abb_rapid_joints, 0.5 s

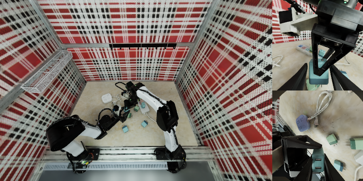R joints 37 117 105 -72 -28 -1, 290 7 151, -19 45 -87, 57 -67 -47, 26. L joints -47 97 19 76 -4 -10, 283 14 146, 73 -69 -5, -67 -72 17, 58. Camera -53 -67 796, 64 0 -77, -1 -100 -1
T_ROB_R: MoveAbsJ [36.6,117.1,105.4,-71.8,-28.2,-1.0], vmax, fine, tool0;
T_ROB_R: g_MoveTo 25.6;
T_ROB_L: MoveAbsJ [-47.0,97.3,18.7,75.7,-4.0,-9.6], vmax, fine, tool0;
T_ROB_L: g_MoveTo 57.7;

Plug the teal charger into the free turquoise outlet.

T_ROB_R: MoveAbsJ [34.6,117.8,109.8,-75.5,-27.1,-2.2], vmax, fine, tool0;
T_ROB_R: g_MoveTo 0.0;
T_ROB_L: MoveAbsJ [-47.1,96.2,17.1,76.4,-4.1,-10.1], vmax, fine, tool0;
T_ROB_L: g_MoveTo 58.2;
